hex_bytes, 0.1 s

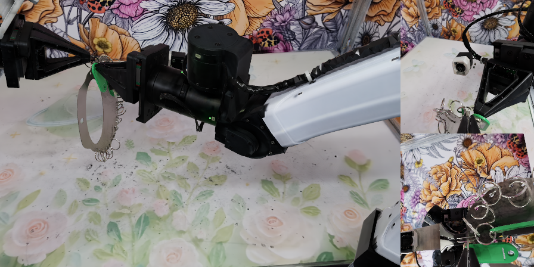R -147 235 377, -91 -7 40, -16 97 -19, 1. L -185 220 388, 92 30 26, 28 -2 -96, 3. Camera 512, -1 71 71, 100 2 0

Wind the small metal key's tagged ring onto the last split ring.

7E786C8527CE7DB7E1FFF7817F57C48387EA7EAFFF
